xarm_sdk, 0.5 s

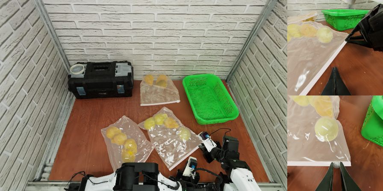R 213 -262 41, 63 34 -70, 57 -82 12, 16. L 128 -175 23, 90 -26 -35, -29 -96 -3, 0. Camera -126 51 887, 63 0 -77, 1 -100 0
right.set_servo_cartesian([212.7, -262.2, 40.6, 170.3, -45.2, 41.6])
right.set_gripper_position(148)
left.set_servo_cartesian([128.0, -175.3, 22.7, -175.8, -69.7, -20.5])
left.set_gripper_position(0)

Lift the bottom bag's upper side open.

right.set_servo_cartesian([213.5, -260.6, 42.3, 170.4, -45.6, 41.8])
right.set_gripper_position(0)
left.set_servo_cartesian([142.3, -169.4, 24.0, -177.4, -69.7, -19.1])
